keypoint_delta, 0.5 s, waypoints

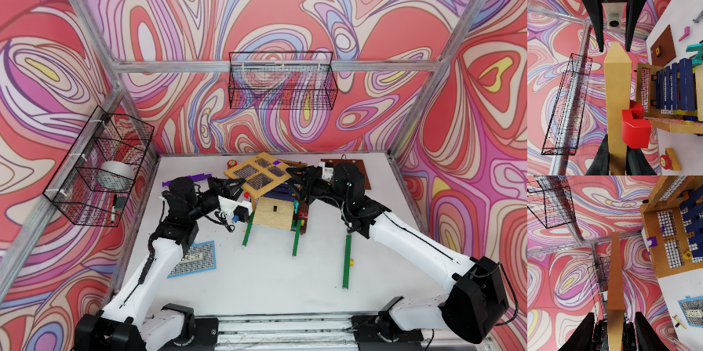R 75 586 475, -76 20 62, 5 97 -24, 38. L -68 588 449, 76 12 64, 5 97 -24, 12. Camera 905, 0 77 63, 100 1 0

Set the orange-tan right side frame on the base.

R494501502502505501501496503 L500500500500488502501512497
